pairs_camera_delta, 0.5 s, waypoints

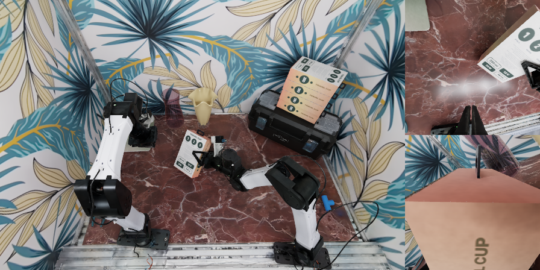R -17 82 906, -78 -36 51, 53 3 84, 56. L -199 40 787, 21 45 87, 98 -11 -18, 2. Camera 883, 0 -61 -79

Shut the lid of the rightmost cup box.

R: position x=+15 y=-58 z=-86 rotation rx=-22.9 ry=-10.8 rz=+14.5 grip=-1 | L: position x=-10 y=-11 z=-18 rotation rx=+6.9 ry=+2.8 rz=+8.7
